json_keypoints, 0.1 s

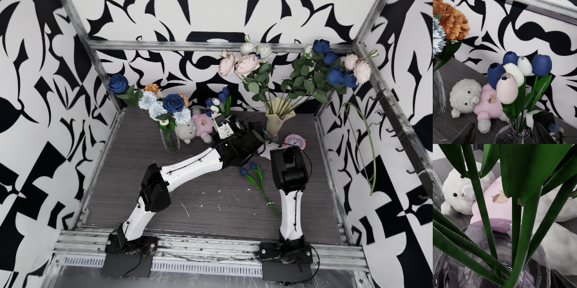R 518 -60 100, 52 74 -42, 82 -57 -1, 89. L 399 -30 299, 90 40 -18, 43 -87 24, 49. Camera -164 -40 997, 56 3 -83, 5 -100 0
{"right": {"points": [456.4, -149.8, 150.8, 473.8, -29.3, 100.3, 562.8, -91.6, 99.3]}, "left": {"points": [291.5, -77.9, 320.7, 414.4, -60.0, 307.2, 384.4, -0.2, 290.3]}}

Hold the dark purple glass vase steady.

{"right": {"points": [461.5, -145.1, 146.5, 483.3, -27.3, 95.8, 565.0, -85.5, 95.0]}, "left": {"points": [291.5, -77.9, 320.7, 414.5, -60.3, 307.2, 384.3, 0.0, 290.2]}}
